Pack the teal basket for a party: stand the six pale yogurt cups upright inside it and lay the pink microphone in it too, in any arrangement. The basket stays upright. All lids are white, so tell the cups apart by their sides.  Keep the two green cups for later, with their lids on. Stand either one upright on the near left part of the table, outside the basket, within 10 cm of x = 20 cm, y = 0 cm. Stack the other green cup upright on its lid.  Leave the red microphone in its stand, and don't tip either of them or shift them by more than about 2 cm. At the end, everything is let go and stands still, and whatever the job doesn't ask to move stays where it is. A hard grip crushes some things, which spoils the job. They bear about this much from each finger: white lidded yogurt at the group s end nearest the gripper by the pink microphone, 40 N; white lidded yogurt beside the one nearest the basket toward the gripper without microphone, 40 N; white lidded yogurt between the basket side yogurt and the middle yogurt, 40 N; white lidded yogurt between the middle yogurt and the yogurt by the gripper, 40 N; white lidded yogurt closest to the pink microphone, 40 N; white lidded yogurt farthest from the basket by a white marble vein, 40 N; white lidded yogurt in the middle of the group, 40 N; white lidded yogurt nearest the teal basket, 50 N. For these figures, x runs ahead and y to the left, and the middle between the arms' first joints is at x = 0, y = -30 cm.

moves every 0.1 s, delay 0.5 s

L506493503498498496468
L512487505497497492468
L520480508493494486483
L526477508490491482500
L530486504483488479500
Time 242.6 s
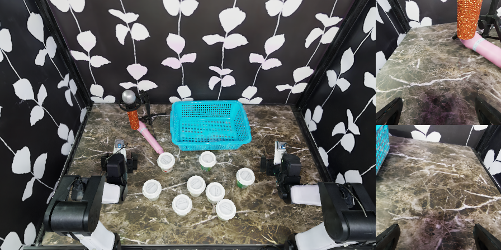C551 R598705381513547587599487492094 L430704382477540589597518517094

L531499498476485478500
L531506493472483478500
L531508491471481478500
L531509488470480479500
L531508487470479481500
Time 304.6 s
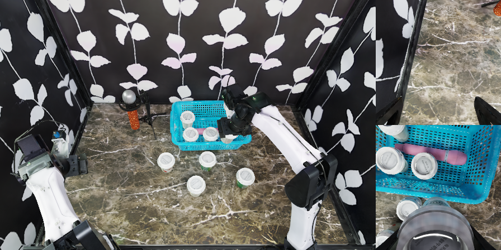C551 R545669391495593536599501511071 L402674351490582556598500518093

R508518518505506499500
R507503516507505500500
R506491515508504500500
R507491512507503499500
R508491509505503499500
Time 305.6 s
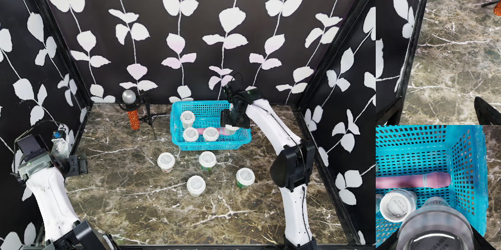C551 R551682406503594535600500492071 L402674351490582556598500518093

R508491507504503499500
R509491507504503499500
R509491507504503499500
R508491507504503499500
R508491507504503499500
R508491507504503499500
R508491507504503499500
R508491507504503499500
R507492507504502499500
R505492506504502499500
R502492505503501500500
R500493504503500500500
R500493503
R500496502
R500496502
R500510502495499501500
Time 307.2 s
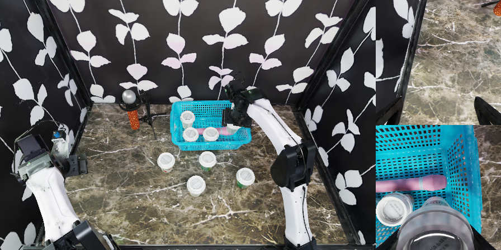C551 R553682407505593536599499489071 L402674351490582556598500518093

R499524502488499503500
R500542501485499503500
R501558494482498502500
R500557488483498502500
R497550489488497502500
R495540493493497502500
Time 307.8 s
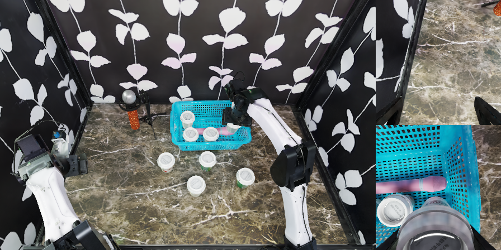C551 R553682409504593536599500489071 L402674351490582556598500518093

R495533496496497503500
R495522500499497503500
R495517502500497503500
R496511501500497502515
R496507499499498502515
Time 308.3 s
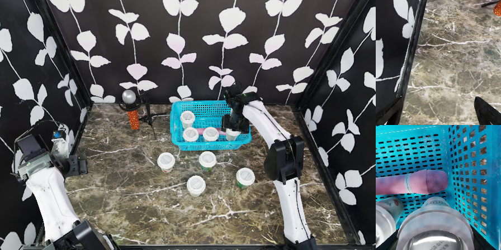C551 R555701407505598520599498488071 L402674351490582556598500518093

R497505497498498502510
R498506495497498501500
R498506494497498501500
R498506494497498501500
R498492494497498501500
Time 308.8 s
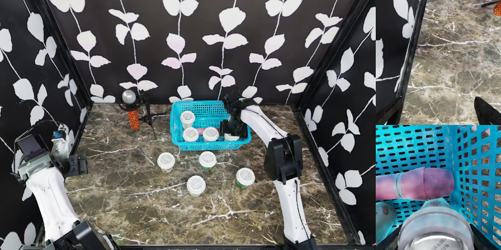C551 R554706408503598521599499488085 L402674351490582556598500518093

R498478494497498501500
R497455491501497501500
R497441486504496500500
R498448467503491498508
R499447455505488498508
R500454443508483498505
R500464441511480499500
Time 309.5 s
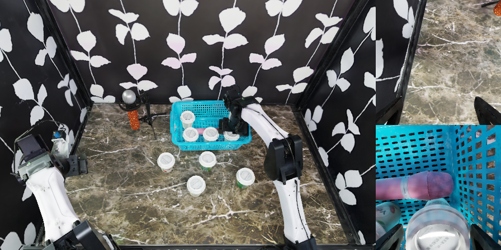C551 R553699410502597525599501488085 L402674351490582556598500518093

R504482437514478501500
R507494437516476503500
R508502436517475504500
R504502439519474505500
R501501449518476506500
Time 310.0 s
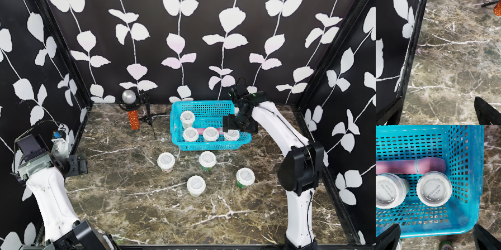C551 R556682393501595530600499500093 L402674351490582556598500518093

R499502455515478505500
R494508472511482505500
R493518482508486504500
R491527493504490503500
R491531498502492502500
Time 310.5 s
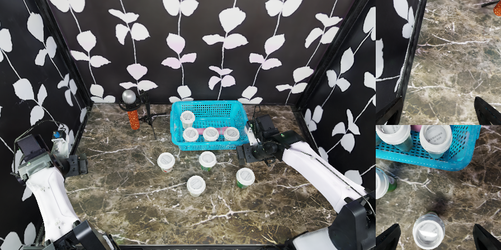C551 R565683363491589545597499523093 L402674351490582556598500518093

R490519502503494503500
R491510502503495503500
R491503502502495503500
R493503500501496502500
R493504498500496502500
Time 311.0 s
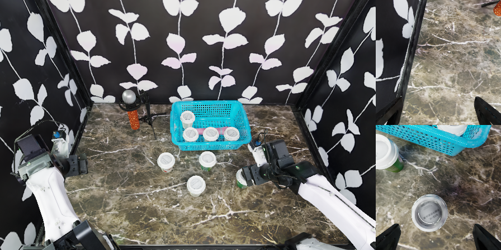C551 R565690354482584551593498535093 L402674351490582556598500518093

R494505497499496502500
R494505496499496502500
R494506496499496501500
R494506496499496501500
R495506496499496501500
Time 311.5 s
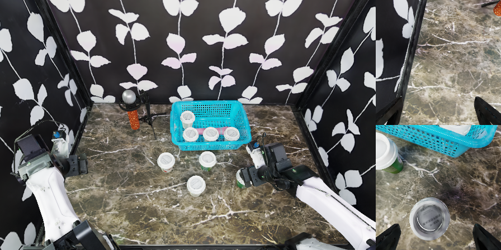C551 R564691356481583553593498536093 L402674351490582556598500518093

R495506496499496501500
R495506496499496501500
R495506496499496501500
R495506496498496501500
R495506495498496501500
R495506495498496501500
R495506495499496501500
R495506495499496501500
R495506495498496501500
R495506495498496501500
R495506495499496501500
R495506495499496501500
R495506495498496501500
R495506496498496501500
R495506495499496501500
R490517496498495502500
R486527497497494502500
R485535498497494502500
R485535498497494503500
R486528499500495504500
R487523501501495504500
R488518500501495504500
R489515499501496503500
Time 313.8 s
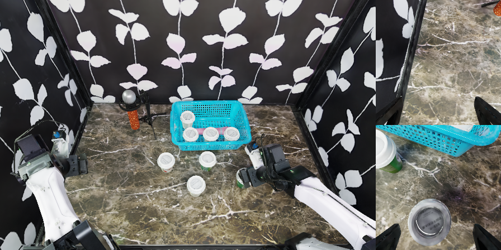C551 R564697356481584551593498538093 L402674351490582556598500518093

R491510498501496503495
R492507496500496503495
R493506496499496502492
R493506495499496502492
R494507494498496502492
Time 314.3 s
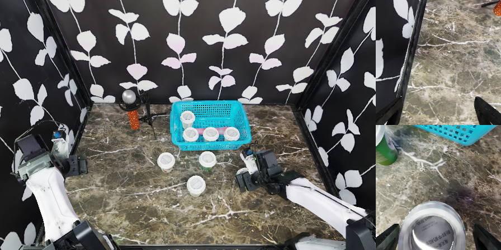C551 R562705357479584550592499539093 L402674351490582556598500518093

R494507494498496502492
R494507493498496502492
R494507493498497502492
R495507494498497501492
R495507494498497501492
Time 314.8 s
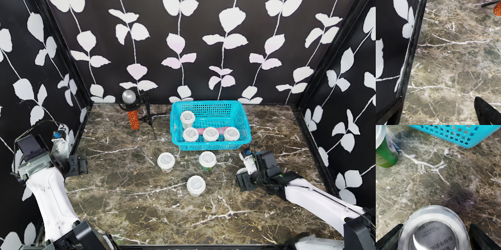C551 R561705358479583552592499539080 L402674351490582556598500518093

R495507494498497501495
R495507494498497501495
R495488495500497502506
R494469497501497502500
R489458496501496502500
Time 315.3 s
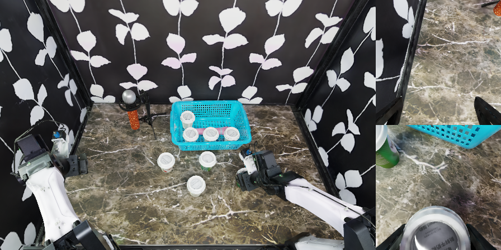C551 R561705358478583551592500540072 L402674351490582556598500518093

R483449499503496502500
R467453494501492502500
R456461487497490500500
R443464484496487499500
R438466485496486499500
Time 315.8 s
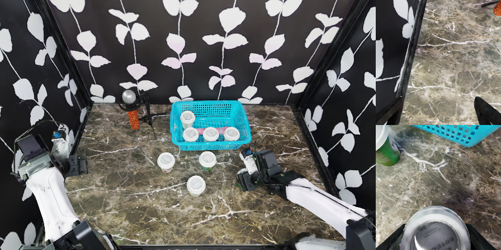C551 R561700357478583551592500540072 L402674351490582556598500518093

R435470485497486499500
R434473485498487499500
R431479485498487499500
R429484485498486499500
R428493485499485500500
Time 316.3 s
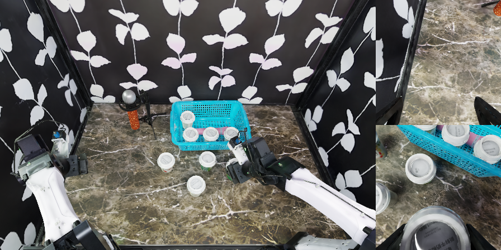C551 R541682355469582548584500554072 L402674351490582556598500518093

R427499485499485500500
R425506484499484501500
R421509484499483502500
R423512485500483502500
R424512486501483503500
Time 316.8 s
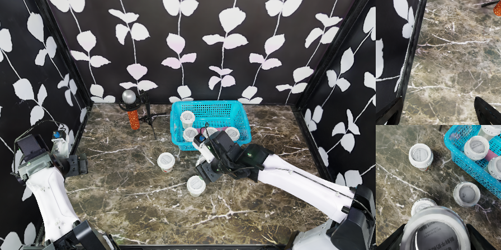C551 R512673350461583539571500570072 L402674351490582556598500518093

R425512488501483503500
R425511488501483503500
R427514487501483503500
R432519483500483502500
R449525483499485500500
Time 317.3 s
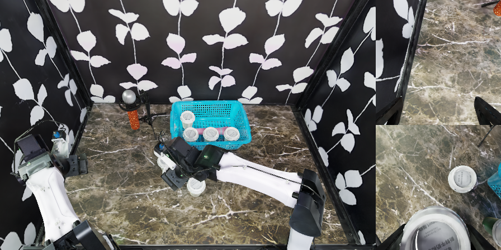C551 R483680346457585531557499582072 L402674351490582556598500518093

R463527486498488500500
R481519488498491499500
R489508491499494500500
R492498492499495502500
R492494492499495503500
